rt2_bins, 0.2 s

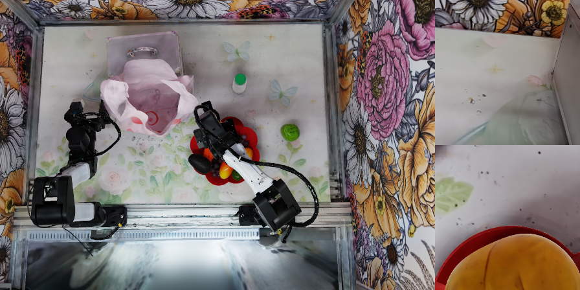R 303 -114 93, 40 13 -91, 31 -95 1, 93. L 395 321 120, 96 6 -26, 7 -100 4, 94. Camera 36 -125 1410, 16 0 -99, -1 -100 0

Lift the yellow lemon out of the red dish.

0 130 129 124 129 128 129 0 128 128 128 128 128 128 0
